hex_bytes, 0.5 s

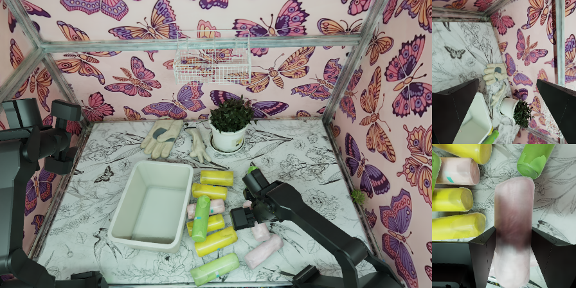R 118 792 333, -13 97 20, 96 8 25, 38. L -393 523 471, 0 62 79, 28 -76 59, 86. Camera 883, -1 77 63, 100 1 0

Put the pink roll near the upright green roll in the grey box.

7C081077C8CA81E6A99D385F86579F7FC804588014
